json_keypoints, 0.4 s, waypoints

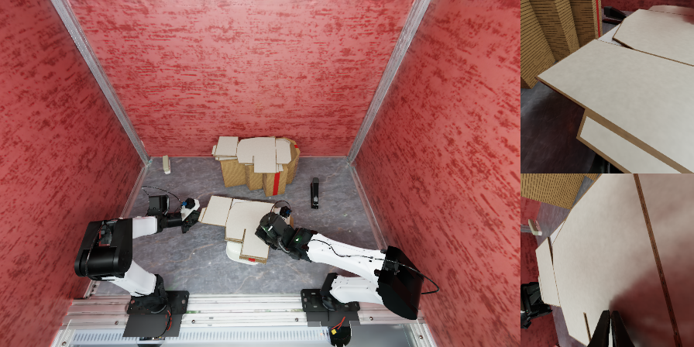R 219 -55 120, 56 44 -70, -31 -67 -67, 0. L 301 180 78, 34 -85 -39, -93 -37 -1, 0. Camera -156 -41 891, 65 -2 -76, -2 -100 1
{"right": {"points": [151.8, -108.6, 203.2, 222.4, -48.6, 126.3, 216.2, -62.0, 112.8]}, "left": {"points": [259.8, 282.2, 125.0, 291.8, 176.2, 77.8, 310.4, 183.5, 78.0]}}

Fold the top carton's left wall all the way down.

{"right": {"points": [142.0, -117.5, 184.7, 210.6, -63.2, 102.0, 203.7, -77.3, 89.5]}, "left": {"points": [257.3, 281.6, 124.5, 286.9, 174.4, 78.4, 305.6, 181.6, 78.1]}}
